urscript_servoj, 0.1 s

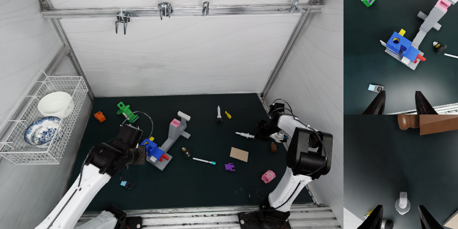R joints -17 107 74 -38 -10 98, 398 -398 51, 32 7 -94, -88 40 -27, 49. L joints -31 58 65 -66 -7 -24, 219 205 223, 51 -14 -85, -9 -99 11, 45. Camera -129 82 875, 64 -2 -77, -4 -100 -1
servoj([-0.3024, 1.8757, 1.2841, -0.6699, -0.1702, 1.7023]) # right
rq_move(116) # right
servoj([-0.5352, 1.0065, 1.1317, -1.1472, -0.1306, -0.4237]) # left
rq_move(127) # left

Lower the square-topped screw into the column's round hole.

servoj([-0.2886, 1.9269, 1.2784, -0.6352, -0.1753, 1.7077]) # right
